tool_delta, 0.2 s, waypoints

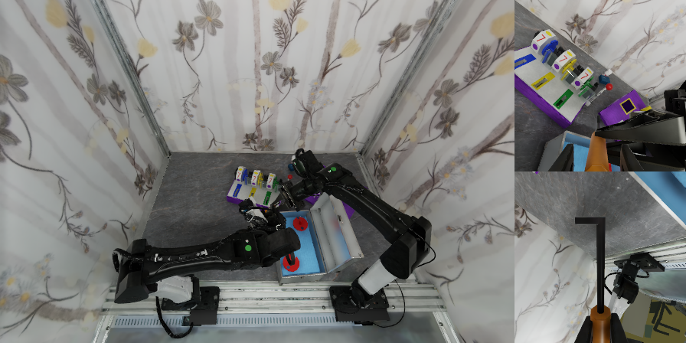R 68 645 371, -73 68 -11, 50 42 -76, 15. L 41 621 341, 11 33 94, 78 -61 13, 37. Camera 901, 1 77 63, 100 -1 0

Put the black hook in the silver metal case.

R500507499497501498485 L508492474500500500501
